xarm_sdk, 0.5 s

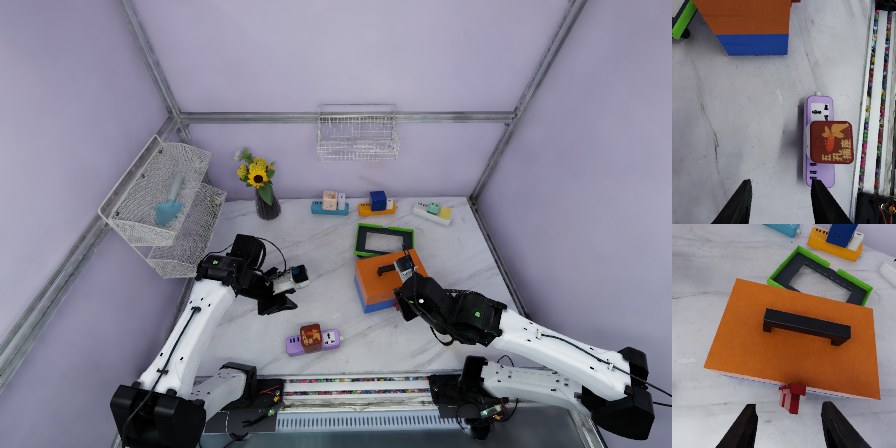R 206 -127 202, 72 19 -67, 38 -91 15, 46. L 187 172 195, 11 -58 -81, -98 -19 1, 40. Camera -128 63 874, 64 -1 -77, -2 -100 0
right.set_servo_cartesian([206.2, -127.0, 202.2, 167.6, -46.6, 31.9])
right.set_gripper_position(421)
left.set_servo_cartesian([186.8, 172.3, 194.6, 179.6, -36.2, -79.1])
left.set_gripper_position(369)

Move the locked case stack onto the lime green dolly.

right.set_servo_cartesian([219.2, -109.6, 230.8, 163.3, -32.4, 59.0])
right.set_gripper_position(432)
left.set_servo_cartesian([186.9, 172.6, 194.4, 179.7, -36.1, -79.1])
left.set_gripper_position(370)
